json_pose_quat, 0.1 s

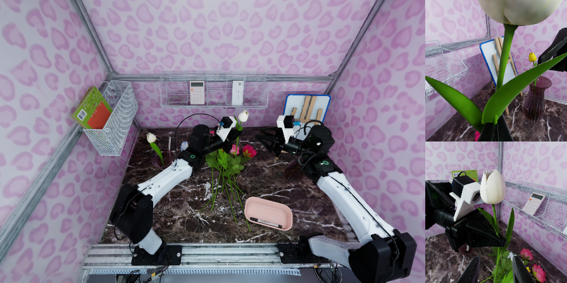R 332 -111 394, 50 87 -1, 87 -50 -1, 34. L 381 -40 352, 49 -87 -1, -87 -49 -7, 3. Camera -103 68 885, 63 0 -77, -1 -100 -1
{"right": {"position": [0.332, -0.111, 0.394], "rotation": [0.355, -0.617, -0.355, -0.607], "gripper": 0.034}, "left": {"position": [0.381, -0.040, 0.352], "rotation": [0.334, 0.602, -0.380, 0.618], "gripper": 0.003}}

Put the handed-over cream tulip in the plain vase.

{"right": {"position": [0.346, -0.084, 0.394], "rotation": [0.325, -0.603, -0.379, -0.622], "gripper": 0.035}, "left": {"gripper": 0.000}}
